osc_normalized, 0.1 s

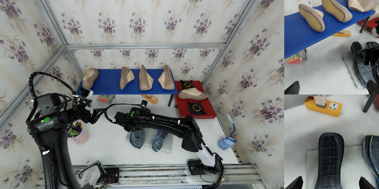R 284 47 146, 64 -30 -71, -44 -90 -3, 79. L 262 280 321, 68 -55 -49, -62 -78 2, 95. Camera -74 83 789, 64 -6 -76, -8 -100 1

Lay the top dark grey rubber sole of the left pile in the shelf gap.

[0.041, -0.012, -0.066, -0.046, -0.089, -0.006, -0.64, 0.000, 0.000, 0.000, 0.000, 0.000, 0.000, -1.00]
